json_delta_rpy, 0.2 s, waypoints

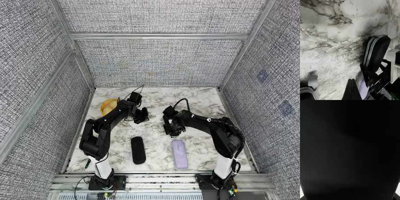R 309 -90 36, 21 2 -98, 27 -96 4, 83. L 345 81 118, 13 -55 -82, 21 -80 57, 0. Camera -123 68 887, 64 0 -77, 0 -100 0

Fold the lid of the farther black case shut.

{"right": {"position": {"x": 25.4, "y": 9.5, "z": 7.5}, "rotation": {"roll": -1.3, "pitch": 11.4, "yaw": -1.7}, "grip": 0.84}, "left": {"position": {"x": 0.0, "y": -0.1, "z": 0.1}}}
